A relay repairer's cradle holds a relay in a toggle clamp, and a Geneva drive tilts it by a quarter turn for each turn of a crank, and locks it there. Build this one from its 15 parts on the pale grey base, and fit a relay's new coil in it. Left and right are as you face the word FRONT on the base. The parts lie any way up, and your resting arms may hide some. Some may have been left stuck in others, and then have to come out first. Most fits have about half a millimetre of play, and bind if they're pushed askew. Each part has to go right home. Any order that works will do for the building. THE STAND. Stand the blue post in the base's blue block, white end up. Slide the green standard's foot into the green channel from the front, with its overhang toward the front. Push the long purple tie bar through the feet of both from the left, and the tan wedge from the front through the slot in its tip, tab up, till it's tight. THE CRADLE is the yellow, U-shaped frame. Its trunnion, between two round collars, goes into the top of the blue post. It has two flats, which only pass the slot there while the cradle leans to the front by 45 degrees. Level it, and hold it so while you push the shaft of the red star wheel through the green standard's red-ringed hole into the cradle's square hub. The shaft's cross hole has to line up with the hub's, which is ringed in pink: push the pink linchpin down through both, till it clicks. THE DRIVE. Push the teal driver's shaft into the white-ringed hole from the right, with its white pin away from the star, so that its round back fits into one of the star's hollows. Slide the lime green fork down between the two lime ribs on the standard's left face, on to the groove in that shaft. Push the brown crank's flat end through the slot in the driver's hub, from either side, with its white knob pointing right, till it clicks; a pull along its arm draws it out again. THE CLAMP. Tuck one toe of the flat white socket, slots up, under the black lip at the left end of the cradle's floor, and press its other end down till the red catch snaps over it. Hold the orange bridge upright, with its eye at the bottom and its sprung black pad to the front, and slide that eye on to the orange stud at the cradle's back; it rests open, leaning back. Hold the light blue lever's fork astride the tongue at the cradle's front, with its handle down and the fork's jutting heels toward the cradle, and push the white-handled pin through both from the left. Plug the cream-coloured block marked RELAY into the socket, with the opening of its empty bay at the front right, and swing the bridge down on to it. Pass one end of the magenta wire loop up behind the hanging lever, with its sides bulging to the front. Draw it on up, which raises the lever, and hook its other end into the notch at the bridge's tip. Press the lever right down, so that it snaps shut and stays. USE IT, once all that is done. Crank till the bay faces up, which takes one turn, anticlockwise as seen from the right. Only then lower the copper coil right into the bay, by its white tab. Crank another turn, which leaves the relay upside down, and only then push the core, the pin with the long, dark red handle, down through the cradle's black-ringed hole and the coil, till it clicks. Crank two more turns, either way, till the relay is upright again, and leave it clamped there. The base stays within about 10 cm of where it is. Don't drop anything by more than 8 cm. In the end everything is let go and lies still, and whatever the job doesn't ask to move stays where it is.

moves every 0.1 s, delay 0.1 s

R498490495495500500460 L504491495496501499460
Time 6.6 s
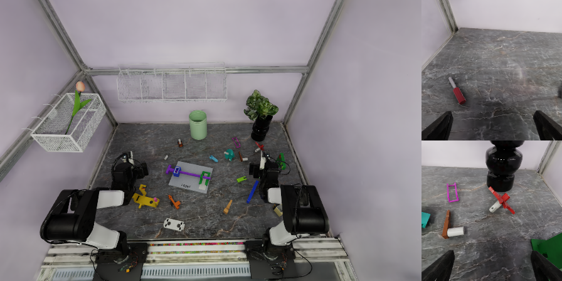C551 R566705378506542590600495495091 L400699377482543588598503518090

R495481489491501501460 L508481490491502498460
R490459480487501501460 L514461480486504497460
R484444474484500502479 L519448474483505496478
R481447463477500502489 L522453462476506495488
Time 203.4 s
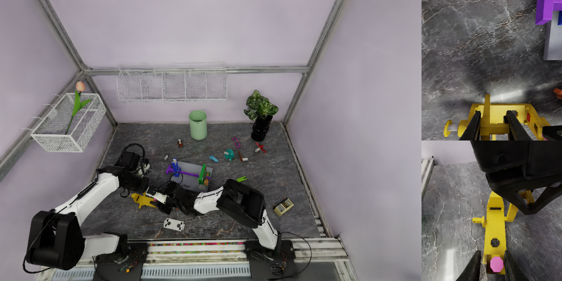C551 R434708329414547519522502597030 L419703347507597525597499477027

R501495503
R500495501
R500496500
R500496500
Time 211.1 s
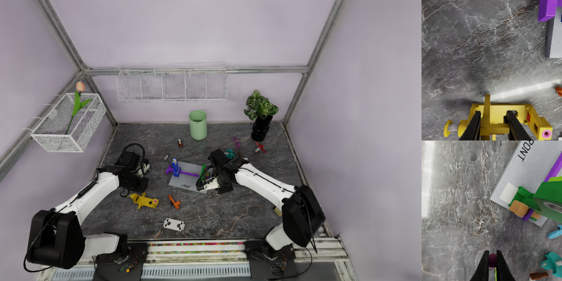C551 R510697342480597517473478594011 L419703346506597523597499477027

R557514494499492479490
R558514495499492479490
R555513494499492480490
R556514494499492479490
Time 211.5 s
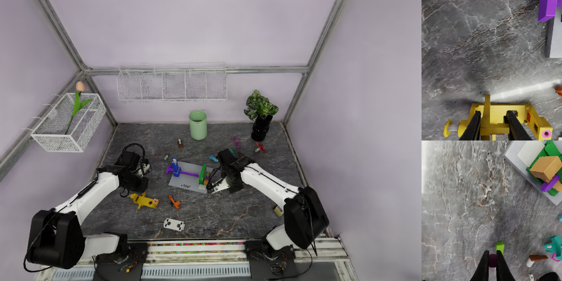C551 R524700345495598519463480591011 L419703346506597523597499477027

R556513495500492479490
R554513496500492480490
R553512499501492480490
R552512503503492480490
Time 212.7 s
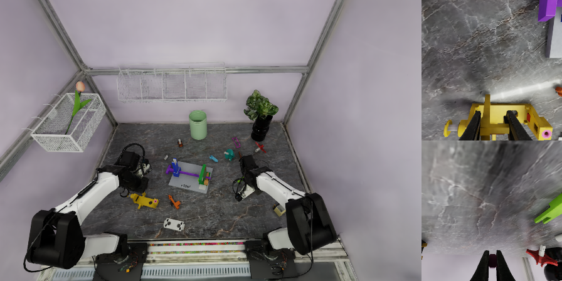C551 R559708350533589532441492581011 L419703346506597523597499477027

R519515490497499494490
R518515489496500494490
R515513490496500495490
R514513490496500495490
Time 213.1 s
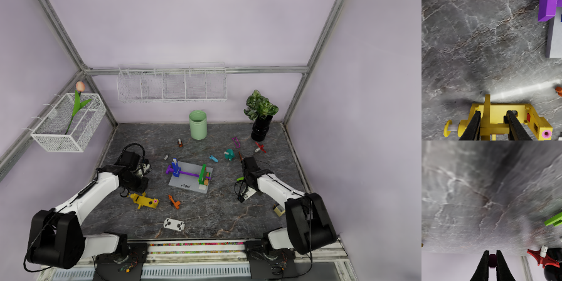C551 R562711351535587534439493579011 L419703346506597523597499477027

R515515489495500495490
R515517487494501494490
R514515487494501495490
R512512487495501496490
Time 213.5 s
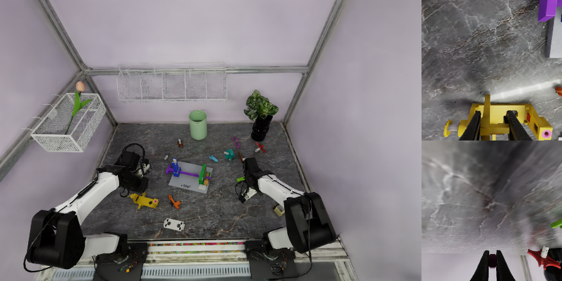C551 R563712352536587535438494578011 L419703346506597523597499477027

R511510487495501496490
R510509487495502496490
R510509486495502497490
R510509486494502497490
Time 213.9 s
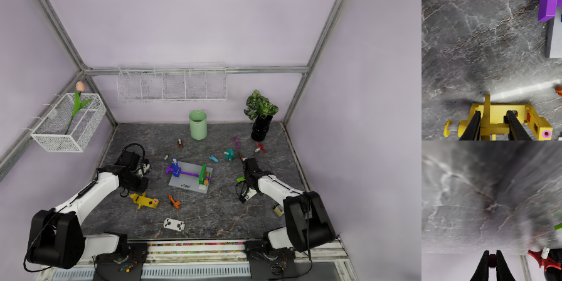C551 R564713352537586535438494578011 L419703346506597523597499477027

R508508487495501497490
R505505491496501498490
R503503493497500499490
R502502496
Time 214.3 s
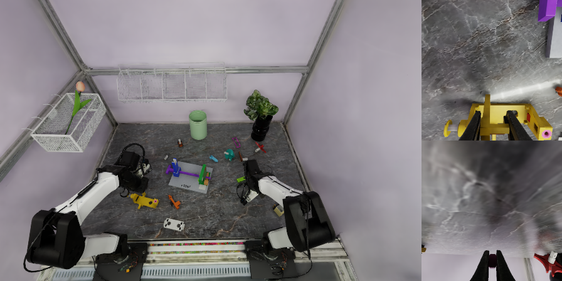C551 R566714349539586532439498579011 L419703346506597523597499477027

R501501497
hold
hold
hold
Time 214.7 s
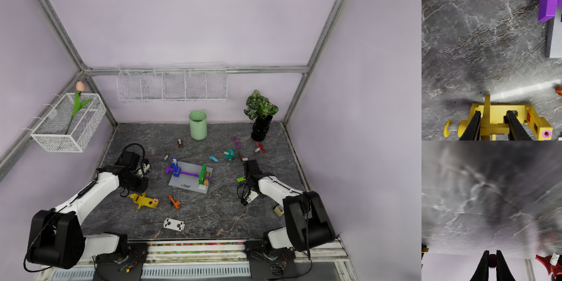C551 R566715349539587531439499579011 L419703346506597523597499477027

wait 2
R499503500
R498506500500501502490
R498506500
R497506502
R497505503500501503490
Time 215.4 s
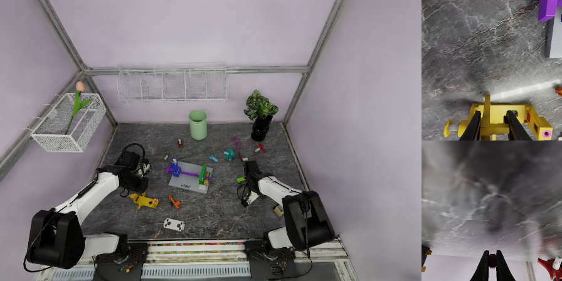C551 R566716347539587529439501579011 L419703346506597523597499477027

R497504503
R497503503
R496501504
R496501504
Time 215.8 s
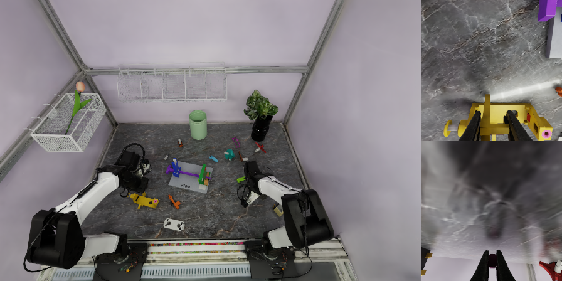C551 R566717347539588528439502579011 L419703346506597523597499477027

R497501504
R497501504
R497501504
R498500503
R499500502
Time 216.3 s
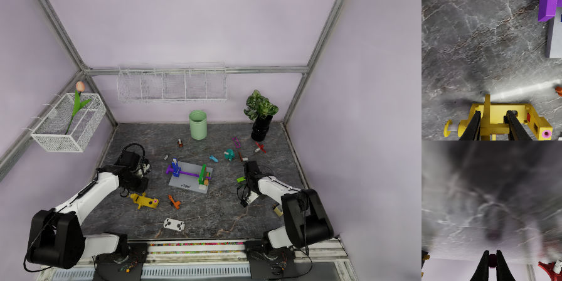C551 R566717348538588529439500579011 L419703346506597523597499477027

R499499502
hold
hold
hold
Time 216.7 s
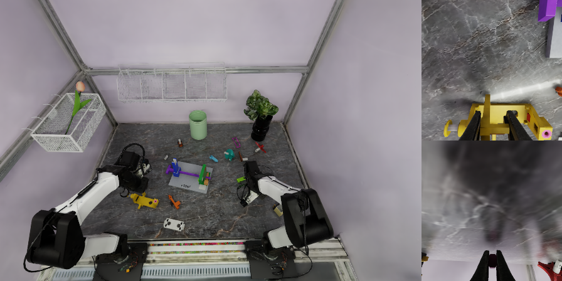C551 R566717348537588529439500580011 L419703346506597523597499477027

R500500500500500500514
R500501499499500500514
R497497496499500499512
R494493492
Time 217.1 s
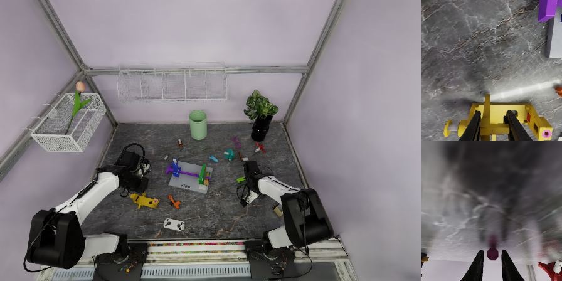C551 R566718348537588529440499580023 L419703346506597523597499477027

R490487489
R487481487
R487477490503503500500
R489478491505507502500
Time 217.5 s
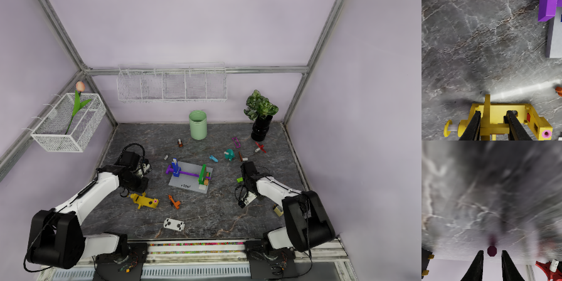C551 R562715346536589529440499580023 L419703346506597523597499477027

R494482496508513505500
R497485502511517508500
R498486513514519510500
R498486522516520512500
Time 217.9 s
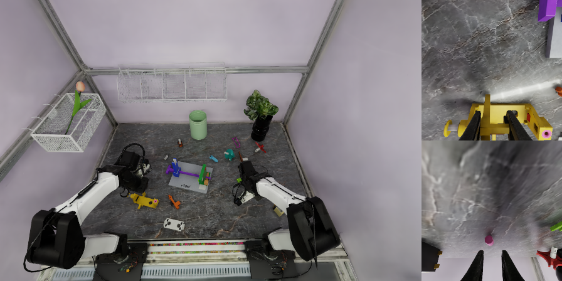C551 R560711345535589531449490586023 L419703346506597523597499477027

R499486531517520513500
R500487538518521514500
R501489544518521514500
R502490547518521514500
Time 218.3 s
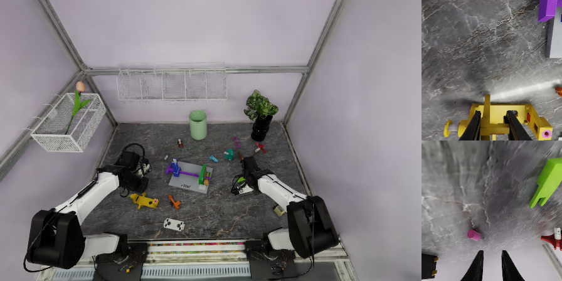C551 R561709352532587537470473591023 L419703346506597523597499477027

R503489551519521514500
R504488553519521514500
R501489541516515511500
R502489541515515511500
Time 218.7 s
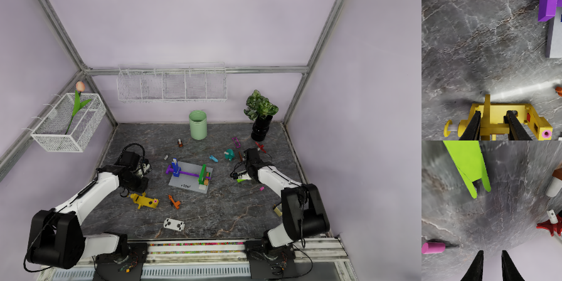C551 R563708365531585542493458590023 L419703346506597523597499477027

R503489543515515511500
R503490538513513509500
R503489541514514510500
R504488542515516511500
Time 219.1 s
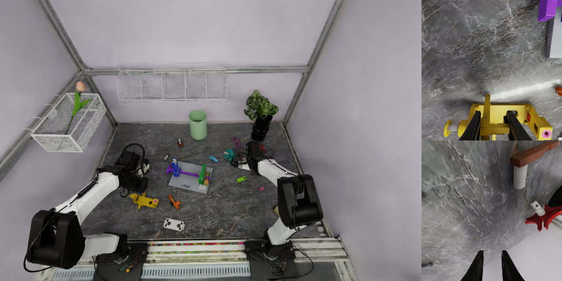C551 R565707375531583546510449585023 L419703346506597523597499477027

R503489536513513509500
R505489538515515509500
R505489539515516510500
R504490534513513508500
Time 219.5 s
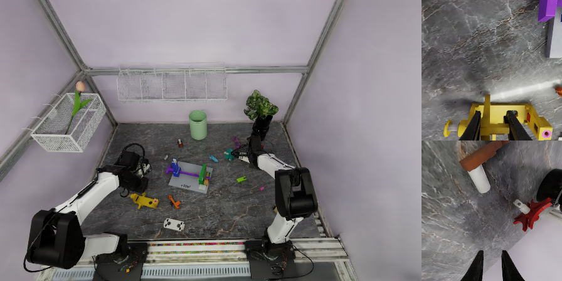C551 R566706384531581550526442577023 L419703346506597523597499477027

R505489534514515508500
R505489530514515508500
R506489530514515507500
R507489528514515507500
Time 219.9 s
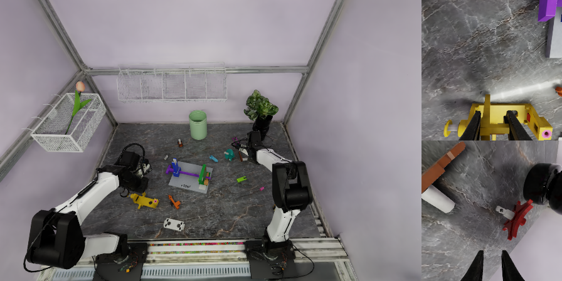C551 R567705393531579553540438568023 L419703346506597523597499477027

R507489525514515506500
R506489523513514506500
R506489521512512505500
R504490519512512506500
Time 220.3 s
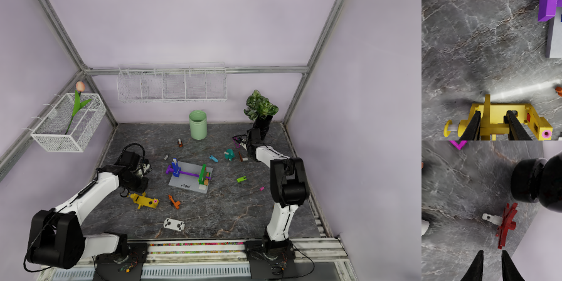C551 R568705398533576555552436557023 L419703346506597523597499477027

R503490518513513506500
R502490518513513506500
R502490517512511505500
R500491514512511505500
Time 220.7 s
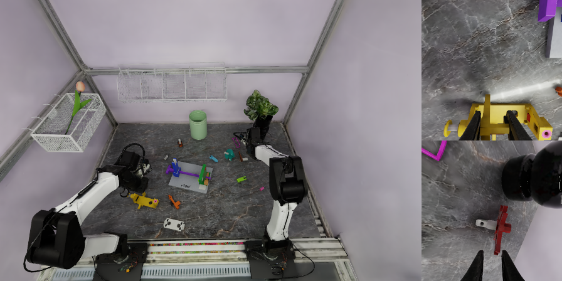C551 R569705400535575557561436546023 L419703346506597523597499477027

R499492512512512506500
R500492510511510505500
R500493509508507503500
R500492508507504501500
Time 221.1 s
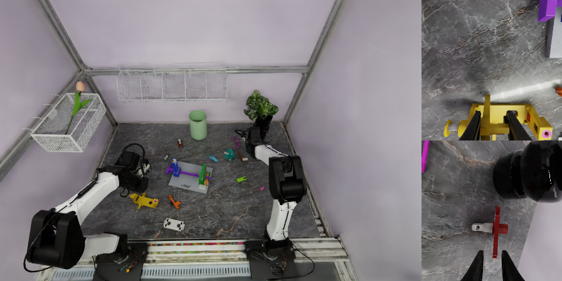C551 R569705402536573558569437536023 L419703346506597523597499477027

R499493508506503500500
R499493508505502499500
R499493507505501499500
R499494506504501499500
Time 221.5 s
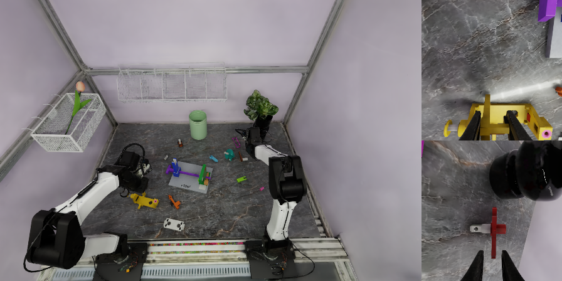C551 R570704402537572558570437533023 L419703346506597523597499477027

R498495505503500499500
R498497503
R498498502
hold
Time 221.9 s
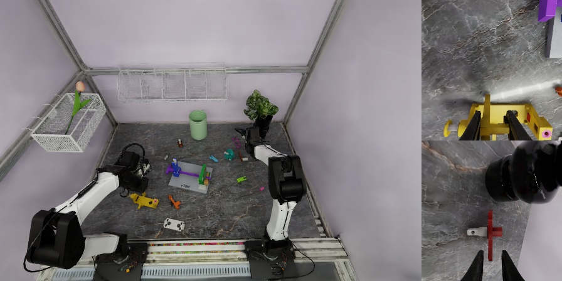C551 R569703403538570560570435531023 L419703346506597523597499477027

hold
hold
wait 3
R503506506
R505511510
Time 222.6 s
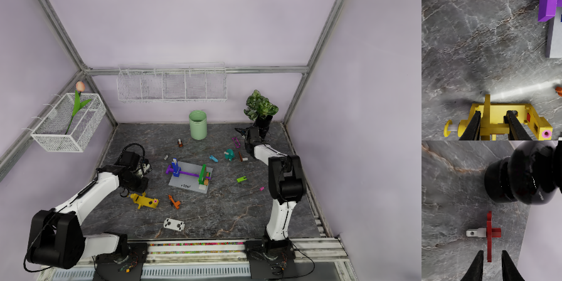C551 R569703404538570561570435530023 L419703346506597523597499477027

R507513513500500501500
R508512511
R507508510
R508505509
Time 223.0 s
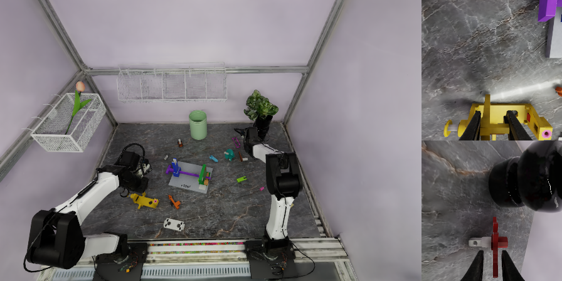C551 R569708407538570560570435531023 L419703346506597523597499477027

R507505508
R507506507500499500500
R507507505
R507507504
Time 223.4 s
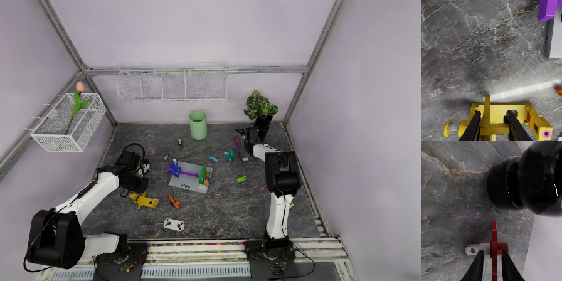C551 R570709409539570560570435531023 L419703346506597523597499477027

R506505502
R505503502
R504502501
R504502501
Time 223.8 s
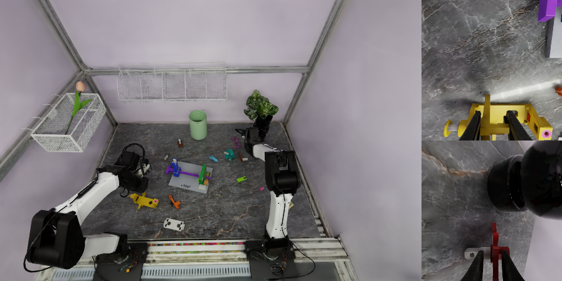C551 R571711410539570560569435531023 L419703346506597523597499477027

R504502501
R504502500
R503502500
R502501500
hold
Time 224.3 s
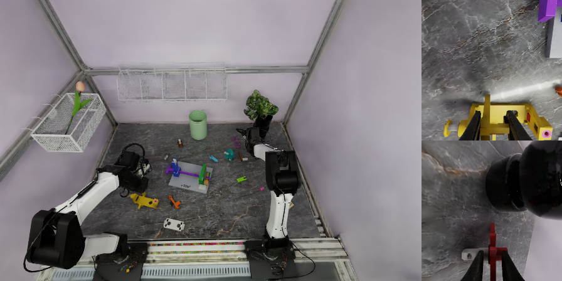C551 R572711410538570560570435531023 L419703346506597523597499477027

hold
hold
hold
hold
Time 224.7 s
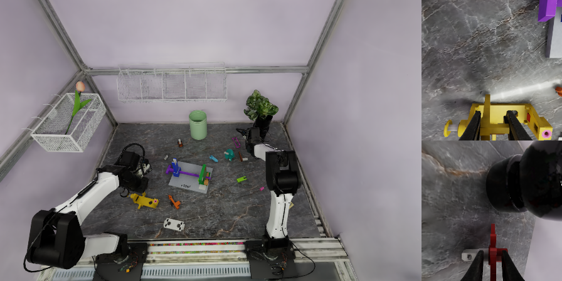C551 R572711410538570561570435531023 L419703346506597523597499477027

hold
R500501499499500500476
R500501499499500500476
R500501499499500500492
hold
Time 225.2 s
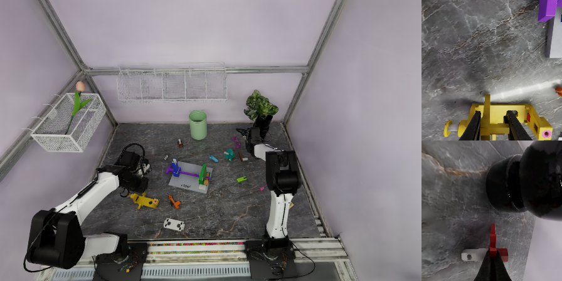C551 R572711410538570561570435531006 L419703346506597523597499477027

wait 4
R500492499
R500483499
R499476499
R499469500
